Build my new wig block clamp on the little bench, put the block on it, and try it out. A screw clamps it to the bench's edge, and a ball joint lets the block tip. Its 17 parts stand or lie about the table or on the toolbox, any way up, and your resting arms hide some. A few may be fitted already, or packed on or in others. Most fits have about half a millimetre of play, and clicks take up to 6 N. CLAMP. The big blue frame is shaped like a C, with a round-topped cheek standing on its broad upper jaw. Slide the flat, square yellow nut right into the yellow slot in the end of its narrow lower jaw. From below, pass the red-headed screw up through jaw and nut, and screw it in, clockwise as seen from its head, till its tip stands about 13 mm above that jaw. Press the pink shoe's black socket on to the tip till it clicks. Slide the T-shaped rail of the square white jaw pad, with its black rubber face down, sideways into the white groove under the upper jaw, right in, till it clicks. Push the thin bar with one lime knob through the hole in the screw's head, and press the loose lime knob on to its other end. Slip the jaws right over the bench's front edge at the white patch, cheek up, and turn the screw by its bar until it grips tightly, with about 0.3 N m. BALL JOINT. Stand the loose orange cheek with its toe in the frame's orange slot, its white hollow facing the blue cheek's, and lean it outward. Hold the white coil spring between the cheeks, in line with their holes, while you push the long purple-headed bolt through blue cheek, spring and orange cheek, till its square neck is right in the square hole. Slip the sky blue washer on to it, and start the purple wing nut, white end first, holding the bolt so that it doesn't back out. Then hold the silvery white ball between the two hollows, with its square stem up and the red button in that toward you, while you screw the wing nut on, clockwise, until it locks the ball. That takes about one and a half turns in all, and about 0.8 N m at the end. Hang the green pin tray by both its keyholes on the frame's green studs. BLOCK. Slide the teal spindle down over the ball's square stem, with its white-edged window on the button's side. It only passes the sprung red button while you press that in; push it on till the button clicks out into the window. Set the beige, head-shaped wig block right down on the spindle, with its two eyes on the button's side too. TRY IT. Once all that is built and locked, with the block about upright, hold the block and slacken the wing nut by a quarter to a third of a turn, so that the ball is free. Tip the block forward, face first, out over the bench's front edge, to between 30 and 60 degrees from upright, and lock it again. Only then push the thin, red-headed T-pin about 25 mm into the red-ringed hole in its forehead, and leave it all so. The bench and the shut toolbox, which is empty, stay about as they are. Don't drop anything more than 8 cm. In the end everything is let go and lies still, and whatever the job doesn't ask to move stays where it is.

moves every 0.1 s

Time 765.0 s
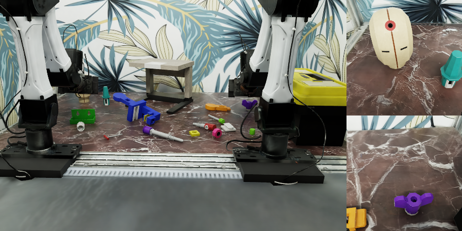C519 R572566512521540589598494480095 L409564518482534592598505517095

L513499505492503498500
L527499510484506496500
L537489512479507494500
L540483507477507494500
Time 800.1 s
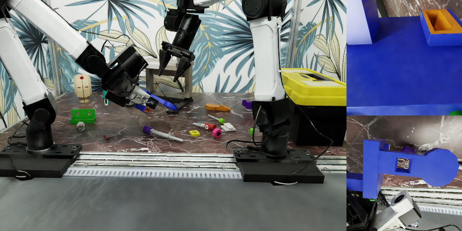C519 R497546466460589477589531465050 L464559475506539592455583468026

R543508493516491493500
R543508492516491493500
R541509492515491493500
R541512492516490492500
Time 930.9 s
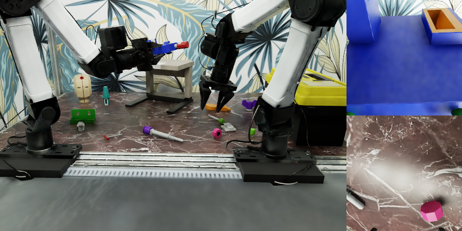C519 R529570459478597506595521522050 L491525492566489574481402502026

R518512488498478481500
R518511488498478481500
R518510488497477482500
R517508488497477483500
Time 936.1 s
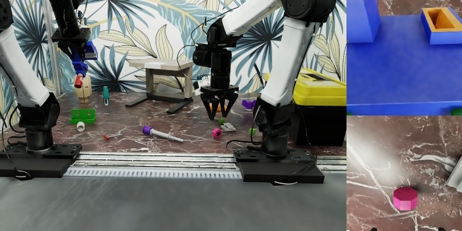C519 R535575455500600499584500554050 L423534480501590544600500497026

L497504493496499501490
L499503496
hold
hold
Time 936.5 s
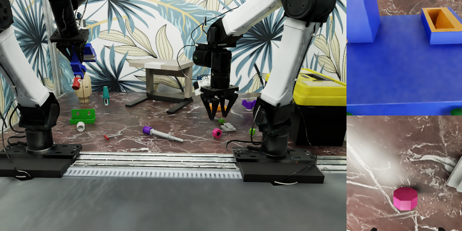C519 R535575455500600499584500554050 L422535478501591541600501497026

hold
hold
R497512503501500501500
R495521505502501501500
R495527506503501502500
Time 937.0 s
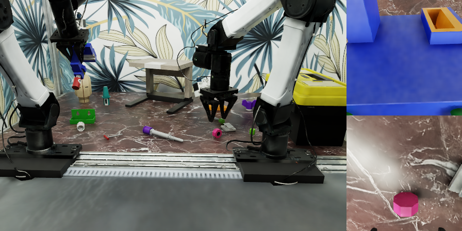C519 R535577455499600501584500554050 L422535478501591541600501497026

R495527506
R496520506
R498517503
R501515500499501499500
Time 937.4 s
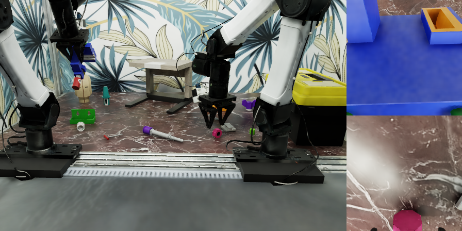C519 R534582457498600503584500554050 L422535478501591541600501497026

R503515496497501498500
R504515495497501498500
R505515494496501498500
R504512494497501498500
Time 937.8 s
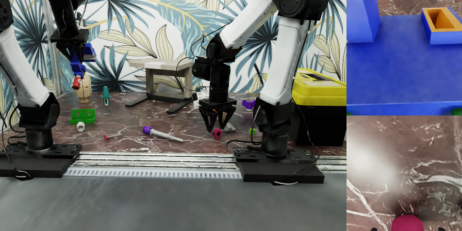C519 R534585456499600502584500554050 L422535478500591541600501497026

R504511495497501498500
R505512495497501497500
R505511494497501497500
R505509495497501498500
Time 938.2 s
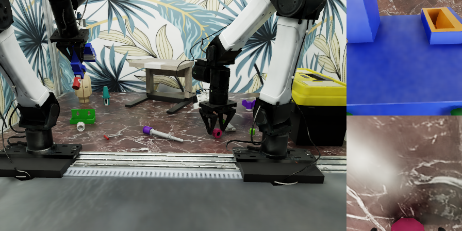C519 R534587455499600501584500554050 L422534478500591542600501497026

R504507496497501498500
R503506496497501498500
R503506496497501498500
R503506496498501498500
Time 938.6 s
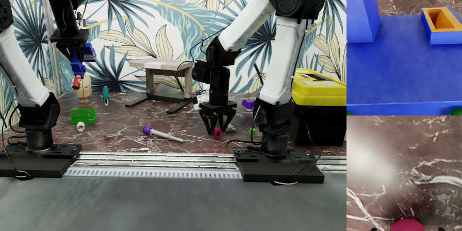C519 R535588455500600500584500554050 L422534478500591542600501497026

R503504497
R502503498
R501502499
hold
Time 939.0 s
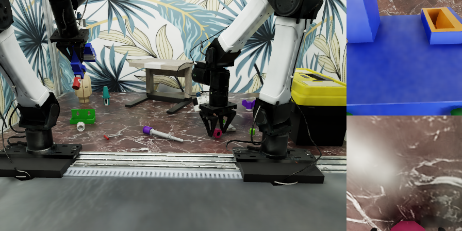C519 R535588455500600499584500554050 L422534478500591542600501497026

hold
hold
R501500500500500500460
R501500500500500500460
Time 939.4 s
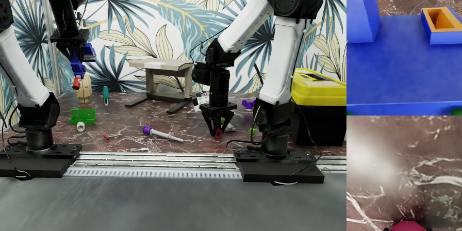C519 R535589455501600499585500553030 L422535478500591542600501497026

R500500500500500500470
R500500500500500500474
R500499500500500500474
R500500500500500500474
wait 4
R501489496497500500490
R501479491494500501490
